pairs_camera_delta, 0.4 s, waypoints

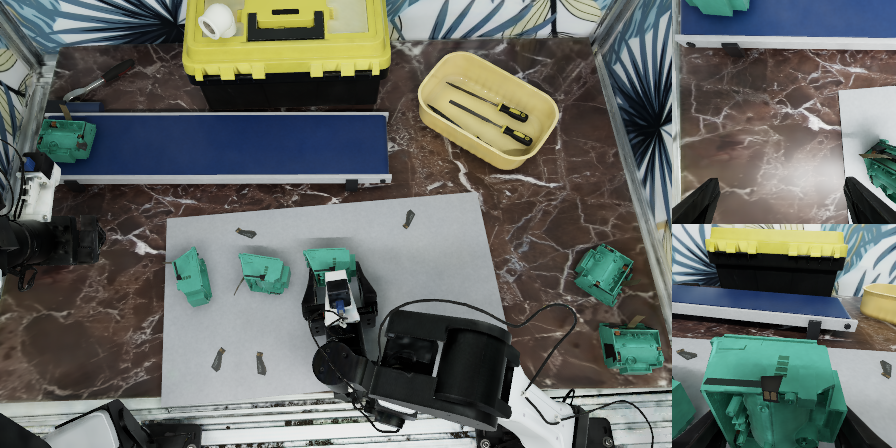R -1 80 858, -14 -86 50, 99 -15 2, 70. L -394 19 781, 1 -3 100, 100 -2 -1, 92. Camera 871, 0 -39 -92

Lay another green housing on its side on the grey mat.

R: position x=+2 y=+2 z=+3 rotation rx=+0.3 ry=-0.8 rz=+1.4 grip=-13 | L: position x=+0 y=+0 z=-1 rotation rx=+0.2 ry=-0.3 rz=-0.2 grip=+1
